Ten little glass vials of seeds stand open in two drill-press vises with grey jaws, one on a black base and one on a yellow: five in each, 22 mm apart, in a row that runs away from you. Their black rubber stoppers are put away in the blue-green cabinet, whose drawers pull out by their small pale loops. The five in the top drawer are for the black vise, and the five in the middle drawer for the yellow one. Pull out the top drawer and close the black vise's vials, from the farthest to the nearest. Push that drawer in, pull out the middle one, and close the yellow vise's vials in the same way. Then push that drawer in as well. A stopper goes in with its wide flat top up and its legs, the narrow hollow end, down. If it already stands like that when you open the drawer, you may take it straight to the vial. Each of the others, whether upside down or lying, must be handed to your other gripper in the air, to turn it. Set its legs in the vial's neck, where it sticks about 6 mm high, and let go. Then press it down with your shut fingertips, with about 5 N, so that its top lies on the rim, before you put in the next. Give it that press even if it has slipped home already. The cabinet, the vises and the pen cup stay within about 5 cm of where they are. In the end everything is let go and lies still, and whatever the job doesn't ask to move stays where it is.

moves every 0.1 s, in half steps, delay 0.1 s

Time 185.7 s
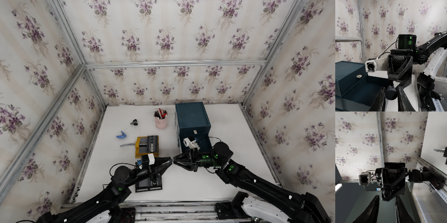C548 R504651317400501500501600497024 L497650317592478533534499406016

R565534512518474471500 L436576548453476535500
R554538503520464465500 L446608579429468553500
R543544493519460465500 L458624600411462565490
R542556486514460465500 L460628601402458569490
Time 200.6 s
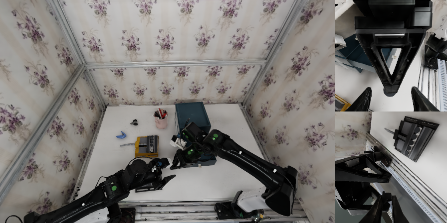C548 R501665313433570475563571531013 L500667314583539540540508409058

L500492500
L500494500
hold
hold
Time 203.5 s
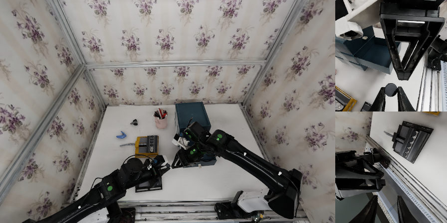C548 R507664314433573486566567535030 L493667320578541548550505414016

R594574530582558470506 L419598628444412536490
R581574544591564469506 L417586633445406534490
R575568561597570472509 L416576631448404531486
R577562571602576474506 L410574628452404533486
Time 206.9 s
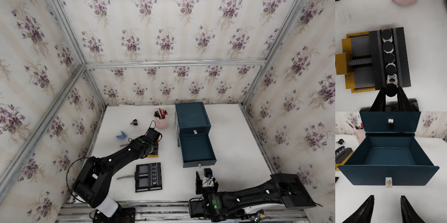C548 R538696320494534594600500507041 L468707361501588548599505490016

L501518498
L501518498497502503500
L502524496495502502500
L501528494492502503500
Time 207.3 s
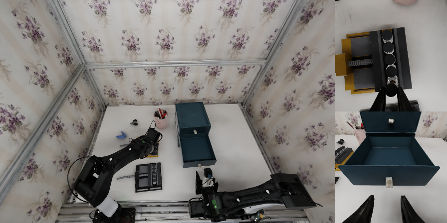C548 R538696320493534594600500507041 L468707362500587549599505490016

L500532491489502504500
L499532488489502504500
L498532486489502506500
L496528480487502505500
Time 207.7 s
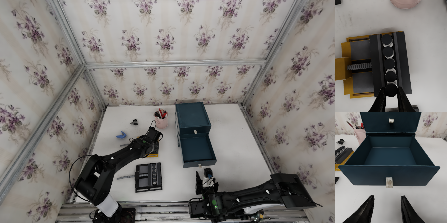C548 R538696320493534594600500507041 L469707364500586551599505491016

L495530478485502504500
L497532477485504504500
L497532477485504504500
L497532477485504504500
L497532477485504504500
L496530476485502504500
L496530476485502504500
L499506488492502503500
L500482500500500500500
L501480487498502499500
L504478478497504497500
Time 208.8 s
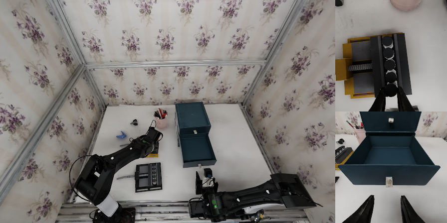C548 R538696320493535594600500507041 L468707363499586550599506491016

L505480480498504495500
L505484485
L508486493502504496500
L509490495
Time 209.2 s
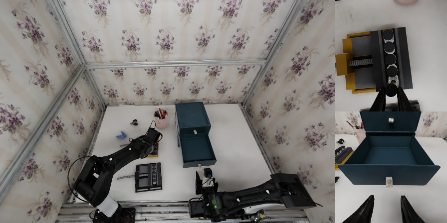C548 R538696320493535594600500507041 L468707361499588548599506490016

L508490497
L508490497
L508490497
L508490497
L508490497
L508490497
L507490499
L505490503
L503490503
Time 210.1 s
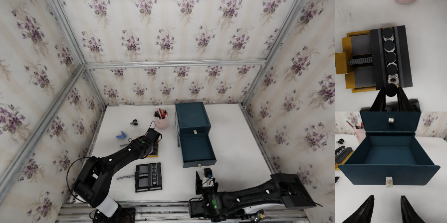C548 R538696320493535594600500507041 L468707360500588548599505490016

L503490503
L503490503
L503494503
L503498503
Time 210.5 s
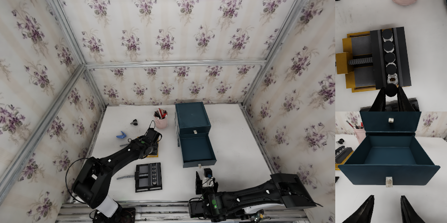C548 R538696320493535594600500507041 L468706360501588548599504490016

L501498503
L501498503
L501498503
hold
L501498503
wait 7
L501502503
L503504503
L503508503
L502510501497500501500
L500512500
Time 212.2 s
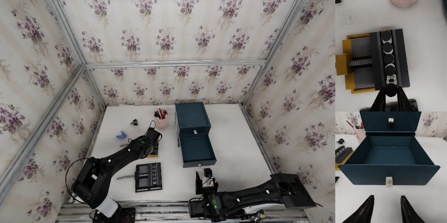C548 R538696320493535594600500507041 L469706361502587550599504490016

L500516500
L499516502
L499518502
L500518500
L500518500494500504500
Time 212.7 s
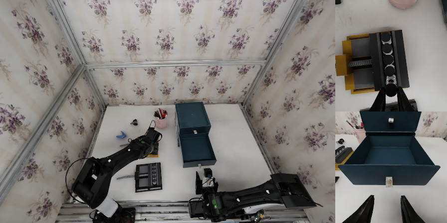C548 R538696320493535594600500507041 L469706361502587550599504490016

L498518499494500504500
L498518499494500504500
L500512500
L500504500
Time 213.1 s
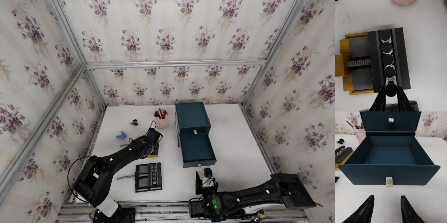C548 R538696320493535594600500507041 L469708361501587548599505489016

hold
hold
hold
hold
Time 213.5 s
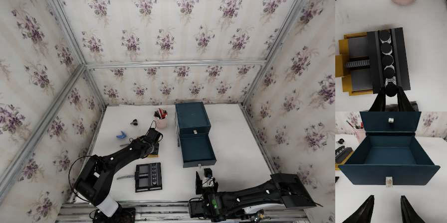C548 R538696320493535594600500507041 L469708361501588548599505489016

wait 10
L497504497
L495506496
L495510496497500503500
L495512496
L496514494
L496512494
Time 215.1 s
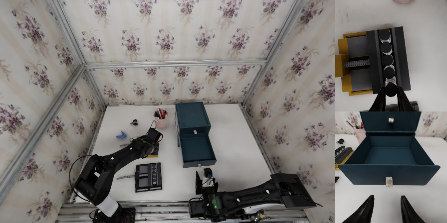C548 R538696320493535594600500507041 L469709361501588547599505489016

L496514494497498503500
L495516496
L494518495494498504500
L494518493494498504500
L494516493
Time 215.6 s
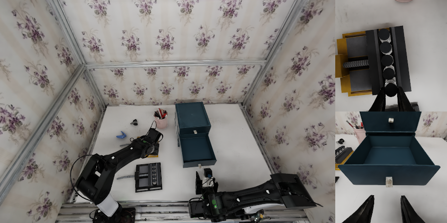C548 R538696320493535594600500507041 L469709361500588547599506489016

L494514493
L494514493
L494514493
L494514493
L494514493
L494512493
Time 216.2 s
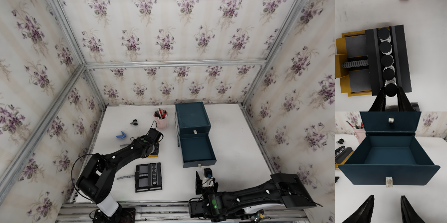C548 R538696320493535594600500507041 L469710361500589546599506489016

L494512493
L497506497499500502515
L500500500500500500515
L504492502503500499509
L506478505507500494500
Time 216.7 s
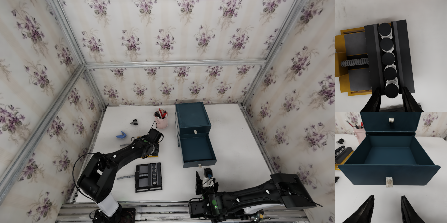C548 R538696320493535594600500507041 L468711361498590544599507489030

L507452508514500489500
L510424511522500486500
L508418517525500483500
L506420525525498483500
L505444522519498487471
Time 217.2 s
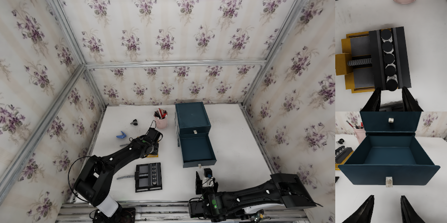C548 R538696320493535594600500507041 L469705361501587549599505490030

L508464517514498489471
L508480517510498492489
L506492516507500494500
L507504514504500495500
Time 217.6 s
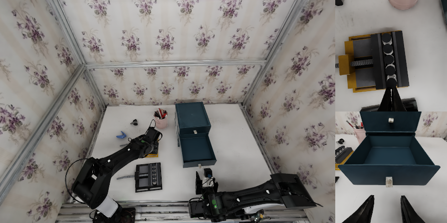C548 R538696320493535594600500507041 L469705361501587549599505490000

L505512513501500498500
L505512513
L505508513503498497500
L506512511501498498500
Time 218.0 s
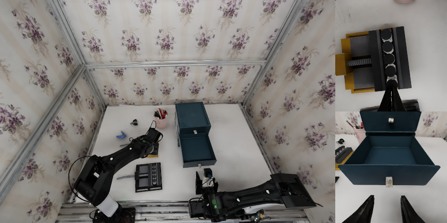C548 R538696320493535594600500507041 L468707361500588547599506490000

L505518509
L495542482486500502500
L485564456473502505500
L485560456473502505500
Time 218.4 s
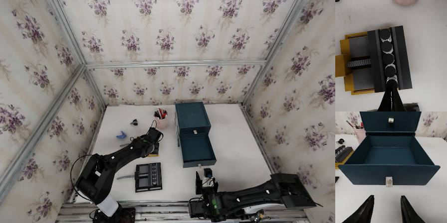C548 R538696320493535594600500507041 L469709362498588547599507490000

L485554456476502504500
L484552458478502505500
L484552458478502505500
L484552458478502505500
L484552458476502504500
L484552458476502504500
L484552458478502505500
L488538464480502504500
L489522471484500501500
L493490481491500500500
L499458493497500497500
L507410494503504495514
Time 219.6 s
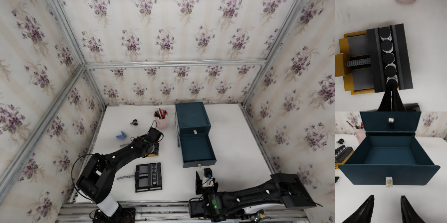C548 R538696320493535594600500507041 L468709360497590544599509490000

L522358506512510488508
L554322527524524480511
L577314538528538478500
L593332541528550478500
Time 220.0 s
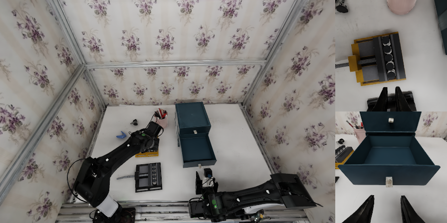C548 R538696320493535594600500507041 L472690364503587549599505484014

L605350540524560480500
L614368544524564480500
L621378549525566483500
L633394555529566480507
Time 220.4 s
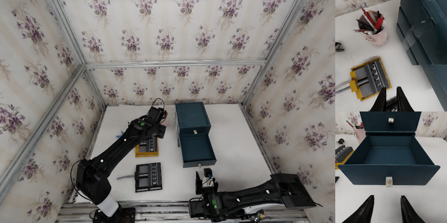C548 R538696320493535594600500507041 L487670374523580556592501460014

L642400559535564477507
L648432562538558476500
L652452568541552473500
L629474559534542474500
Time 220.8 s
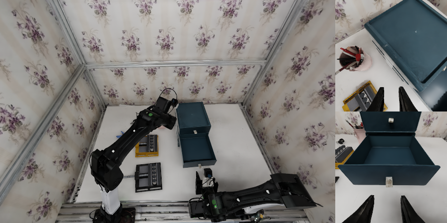C548 R538696320493535594600500507041 L506665383542573554578501438020

L604484552528532478500
L569474536523522480500
L549484523515516487500
R500502513 L536494512509512491500
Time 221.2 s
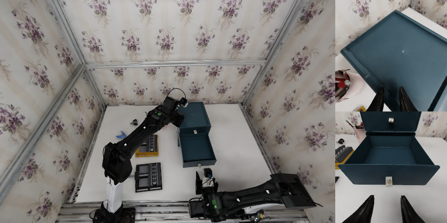C548 R538696320493535594600500507041 L516668390551566555572502431020

R501504527 L530500507505510494500
R498504539 L525518498499510497500
R491504542 L517532492493508501500
R481504537 L506566478482508510500
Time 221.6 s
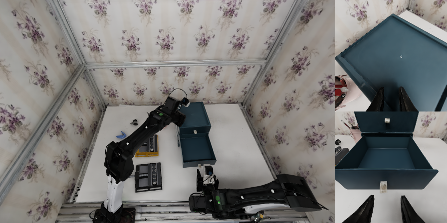C548 R541697325496534594600500505041 L519668391553565555571502430020

R479504532497494501500 L496600465470508517500
R474500537499492502500 L484646444453508529500
R475498546498492504500 L472692423438508540500
R474496565499494506500 L458726404427508548500
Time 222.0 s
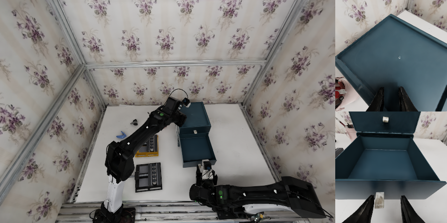C548 R541698330497535594600496504041 L519669391553565554570502429020

R469492582499492506500 L446762383414508557500
R465488605501490507500 L446758383415508555500
R464488620504488506500 L447752385418508554500
R463488624505486504500 L447746385418508553500
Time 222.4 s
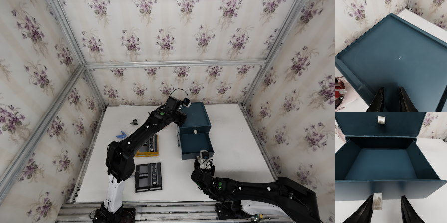C548 R540699345499537593600499502041 L519669391553566554570502429020

R462486626505486503500 L447746385418508553500
R461480612507486503500 L447744385418508553500
R461472603509486509500 L447742385418508553500
R462464582512486512500 L445742384418508553500
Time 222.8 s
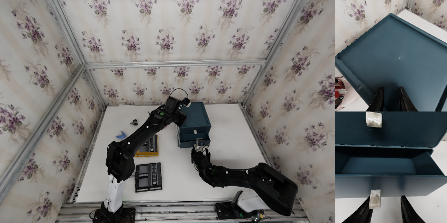C548 R539702362500540592600494502041 L519669391553566554570502429020

R464464569512488512500 L445742384418508553500
R464464558512488512500 L445744384418508553500
R466464555513490515500 L447746385418508553500
R468464549513492515500 L447744385418508553500
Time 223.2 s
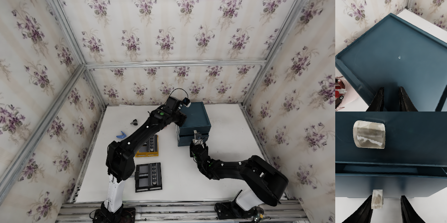C548 R538702369499540591600494504041 L519669391553566554570502429020

R470464546513492515500 L445744384418508553500
R471464544513492515500 L445742384418508553500
R473462545513492515500 L445744384418508553500
R475462539513494515500 L447744385418508553500
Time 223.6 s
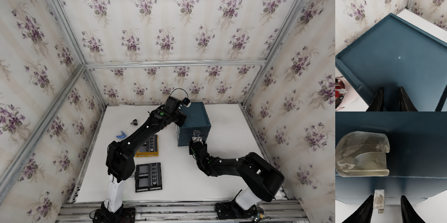C548 R537702372498541591600494505041 L519669391552566554570502429020

R475462535513494515500 L448744384418508553500
R477462522513496515506 L446744383418508553500
R479462508513496515506 L446746383418508553500
R481462480513496515515 L462696410437508541500
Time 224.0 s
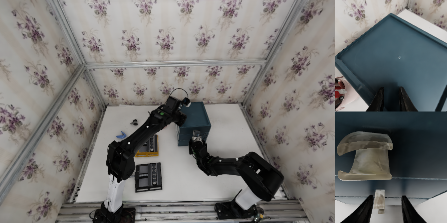C548 R537702372497541591600494506047 L519669391552566554570502429020

R486464454513496515512 L476648438454506527500
R492454417514498513512 L489594462471506515500
R503448398510500511506 L501542483489506504500
R509438409508504510509 L501504487497504497500
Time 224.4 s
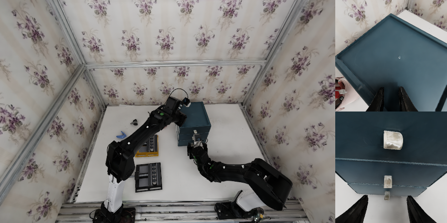C548 R535698360492538592599496511063 L519669391553565554570502429020

R515438425505508509506 L503460495509504491500
R518456451501510503500 L492444479509502489500
R518474462498510499500 L482428463512502488500
R512484484498508499500 L458432423509496491511
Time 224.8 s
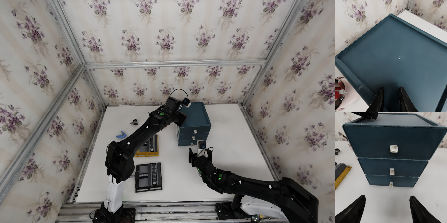C548 R536690349491536593599498510069 L519668390553565555570502429020

R504482495501506503500 L435438393505490494512
R497478505503506508500 L422450374502484496518
R492474507505504509500 L420450373503480495512
R490472508506502511500 L419462375500478496517
